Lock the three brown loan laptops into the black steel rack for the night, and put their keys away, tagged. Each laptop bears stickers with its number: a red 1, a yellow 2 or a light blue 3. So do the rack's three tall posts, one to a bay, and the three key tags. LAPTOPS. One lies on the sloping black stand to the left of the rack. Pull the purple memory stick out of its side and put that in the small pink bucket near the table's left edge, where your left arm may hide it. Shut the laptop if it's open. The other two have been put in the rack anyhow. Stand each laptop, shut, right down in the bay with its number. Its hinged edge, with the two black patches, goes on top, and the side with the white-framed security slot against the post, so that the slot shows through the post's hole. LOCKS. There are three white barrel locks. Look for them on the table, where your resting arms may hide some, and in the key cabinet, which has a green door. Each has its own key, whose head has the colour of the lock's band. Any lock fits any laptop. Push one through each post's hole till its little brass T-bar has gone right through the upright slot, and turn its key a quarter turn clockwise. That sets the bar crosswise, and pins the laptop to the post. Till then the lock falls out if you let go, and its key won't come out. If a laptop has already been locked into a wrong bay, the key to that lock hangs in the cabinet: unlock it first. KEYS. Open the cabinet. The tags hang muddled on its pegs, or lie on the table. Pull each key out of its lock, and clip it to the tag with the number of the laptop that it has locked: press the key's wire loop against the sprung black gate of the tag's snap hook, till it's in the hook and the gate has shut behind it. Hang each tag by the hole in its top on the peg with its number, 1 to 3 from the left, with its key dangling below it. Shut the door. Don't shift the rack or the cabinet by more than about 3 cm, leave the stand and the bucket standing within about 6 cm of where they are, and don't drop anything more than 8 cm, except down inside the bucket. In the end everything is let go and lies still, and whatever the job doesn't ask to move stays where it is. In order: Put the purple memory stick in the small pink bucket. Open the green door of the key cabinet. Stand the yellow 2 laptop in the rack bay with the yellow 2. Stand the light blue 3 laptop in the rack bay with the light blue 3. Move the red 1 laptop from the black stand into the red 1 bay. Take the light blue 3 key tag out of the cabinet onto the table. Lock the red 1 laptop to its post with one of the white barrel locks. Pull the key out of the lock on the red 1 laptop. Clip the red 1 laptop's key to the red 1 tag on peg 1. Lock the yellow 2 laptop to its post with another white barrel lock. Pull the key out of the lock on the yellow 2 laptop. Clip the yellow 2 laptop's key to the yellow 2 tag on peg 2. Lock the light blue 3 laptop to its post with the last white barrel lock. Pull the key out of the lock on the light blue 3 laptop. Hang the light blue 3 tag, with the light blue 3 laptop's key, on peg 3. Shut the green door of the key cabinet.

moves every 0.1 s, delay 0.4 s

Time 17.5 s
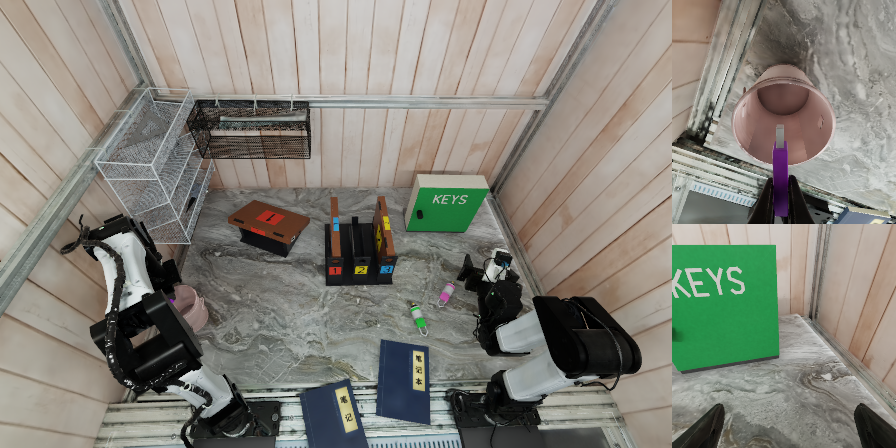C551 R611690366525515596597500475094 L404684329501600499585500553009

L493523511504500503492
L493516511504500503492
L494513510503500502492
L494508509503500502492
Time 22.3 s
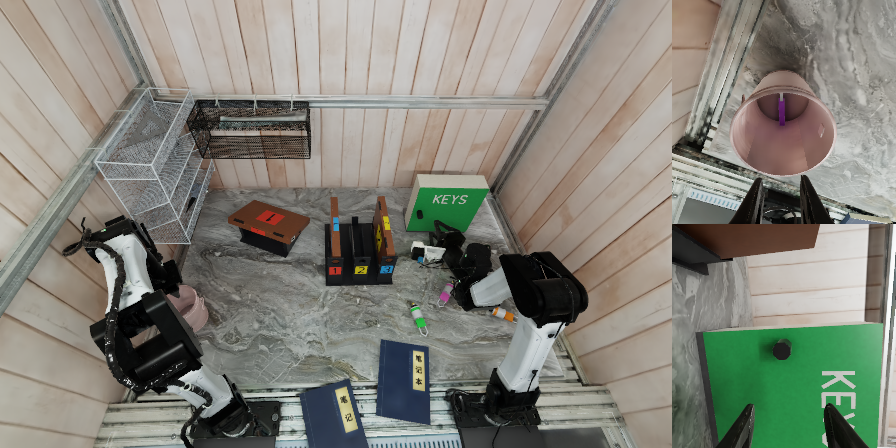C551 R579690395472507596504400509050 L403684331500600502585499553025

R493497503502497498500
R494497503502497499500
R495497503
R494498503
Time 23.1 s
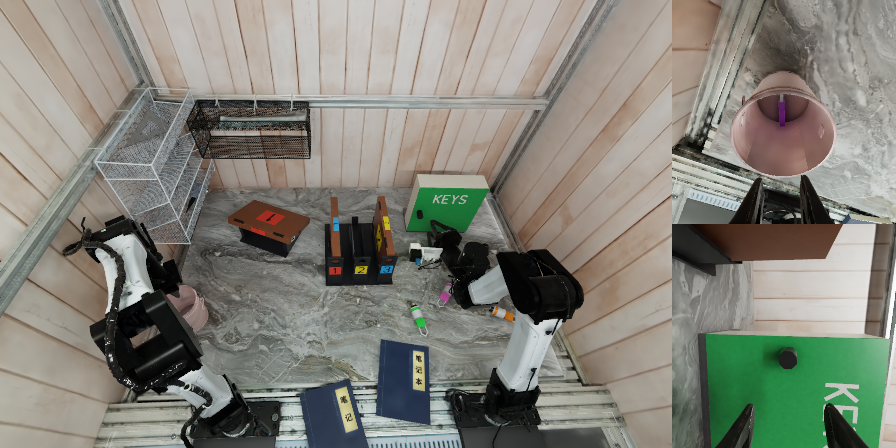C551 R577691396469508595498400508050 L403684331499600502585499553025

hold
hold
hold
hold
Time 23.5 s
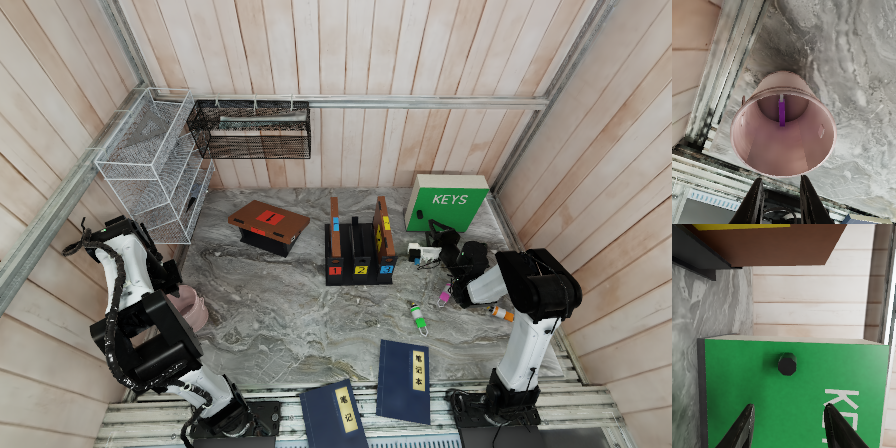C551 R576691396467508594498400507050 L403684331499600502585499553025

hold
R500500503
R498501506
R495502516
R491504523
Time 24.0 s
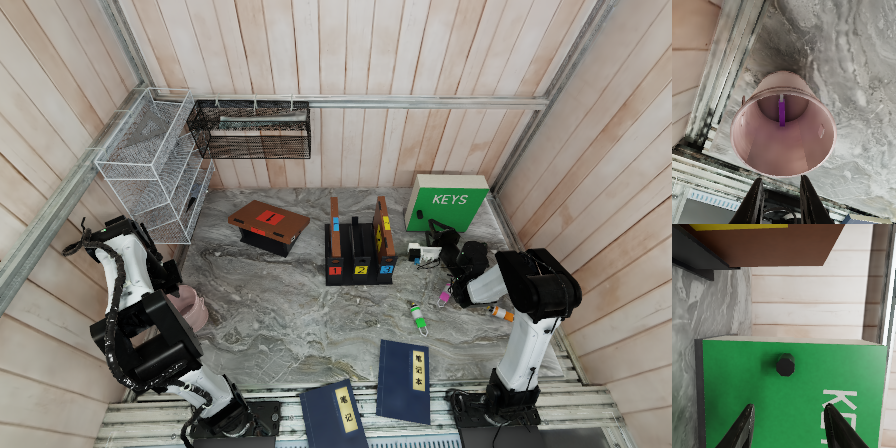C551 R576690396467507594498400506050 L403684331499600502585499553025

R490506526
R490510524497501500500
R494513519495502500500
R497514516494503499500
R500512511494503499500
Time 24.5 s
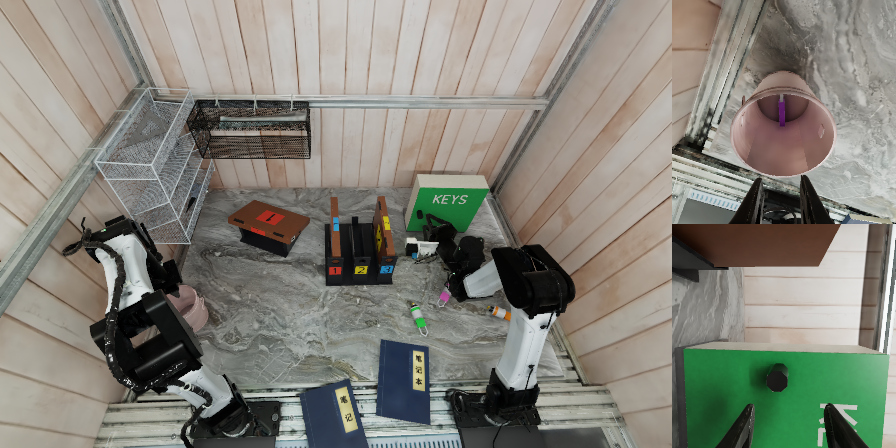C551 R573689403466503594498400502050 L403684331499600502585499553025

R501511508495503500500
R502511504495503500500
R502512502495503500500
R502511501495502500500
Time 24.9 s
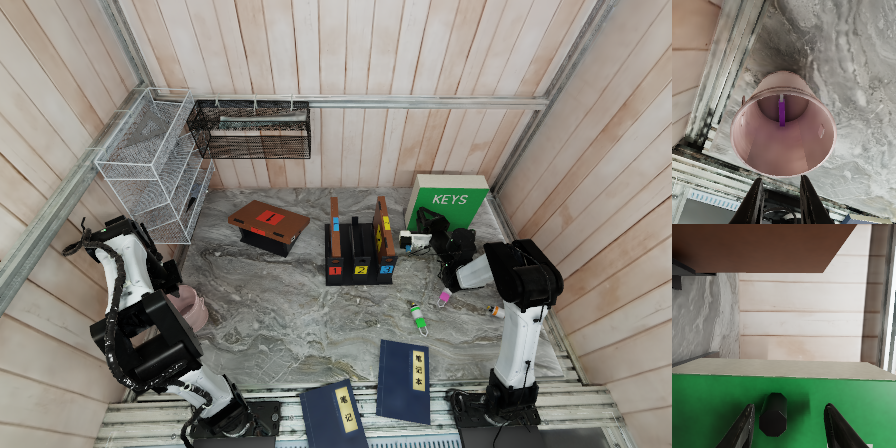C551 R570689408465503594498400502050 L403684331499600502585499553025

R502509501496502500500
R502509501496502500500
R503509501496502500500
R502508501497502500500
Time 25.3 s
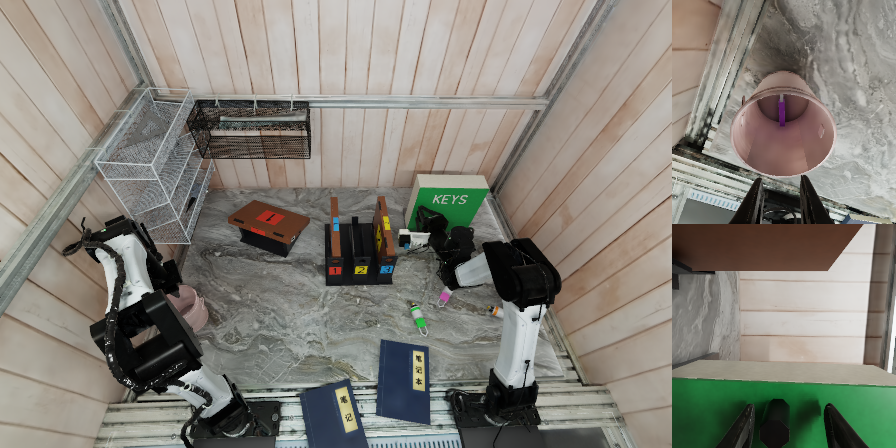C551 R570690409465503594498400503050 L403684331499600502585499553025

R502505501497502500500
R501503500498501500495
R500500500499501500495
R500498500501500500494
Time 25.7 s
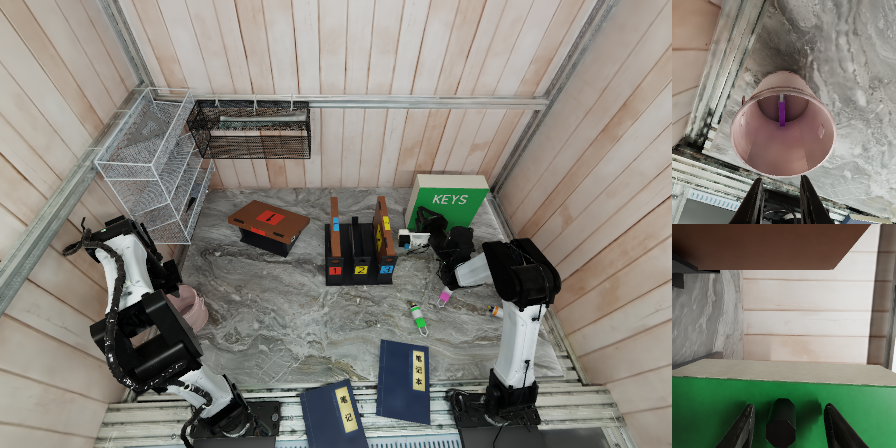C551 R571691409466506594498400505050 L403684331499600502585499553025

R500497500501500500494
R500496500501500501494
R500496500501500501494
R500496500501500500494
